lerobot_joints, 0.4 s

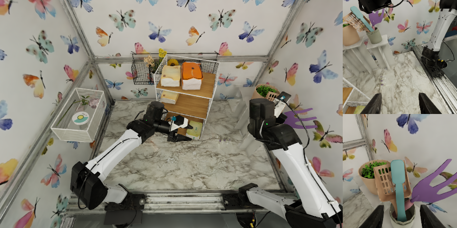R joints 18 63 82 -51 65 29, 272 -377 427, 63 -75 -22, -76 -64 2, 48. L joints -35 80 72 -21 61 37, 221 -18 340, -14 -96 -25, -96 19 -19, 48. Camera -120 62 896, 63 0 -77, -1 -100 -1
{"right_j1.pos": 18.4, "right_j2.pos": 63.0, "right_j3.pos": 81.8, "right_j4.pos": -51.1, "right_j5.pos": 65.5, "right_j6.pos": 28.7, "right_grip.pos": 54, "left_j1.pos": -35.3, "left_j2.pos": 80.5, "left_j3.pos": 72.1, "left_j4.pos": -21.2, "left_j5.pos": 60.7, "left_j6.pos": 37.1, "left_grip.pos": 54}

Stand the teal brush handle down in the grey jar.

{"done": true}
